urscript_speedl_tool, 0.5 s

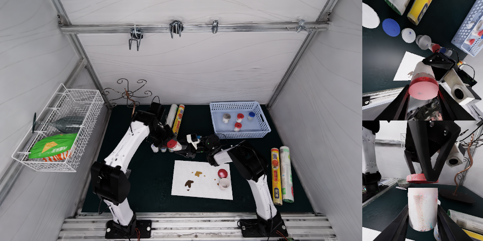R -26 765 426, -99 -10 -8, -7 -6 100, 45. L -54 708 421, 46 89 8, 79 -45 42, 52. Camera 905, -1 78 62, 100 1 0

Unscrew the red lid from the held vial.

speedl(in_tool([0.000, 0.000, 0.000, 0.00, 0.00, 0.00]), a=5) # right
rq_move(168) # right
speedl(in_tool([0.000, -0.001, -0.001, 0.00, 0.00, 0.00]), a=5) # left
rq_move(133) # left
